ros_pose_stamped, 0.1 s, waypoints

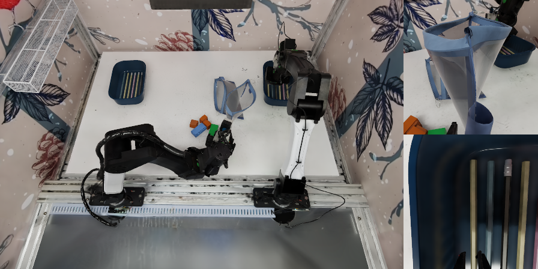R 530 -330 49, 35 9 -93, -9 -99 -13, 10. L 231 -107 135, 92 -34 -17, -36 -93 -7, 15. Camera -198 -36 882, 47 3 -88, 1 -100 -2
right_pose: {position: {x: 0.5297, y: -0.3299, z: 0.0486}, orientation: {x: -0.982, y: 0.055, z: -0.174, w: 0.055}}
right_gripper: {position: 0.0100}
left_pose: {position: {x: 0.2307, y: -0.1071, z: 0.1347}, orientation: {x: 0.748, y: -0.164, z: 0.637, w: 0.091}}
left_gripper: {position: 0.0147}

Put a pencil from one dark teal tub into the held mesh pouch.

right_pose: {position: {x: 0.5375, y: -0.3291, z: 0.0245}, orientation: {x: -0.974, y: 0.054, z: -0.211, w: 0.055}}
right_gripper: {position: 0.0095}
left_pose: {position: {x: 0.2307, y: -0.1071, z: 0.1347}, orientation: {x: 0.746, y: -0.165, z: 0.638, w: 0.094}}
left_gripper: {position: 0.0000}
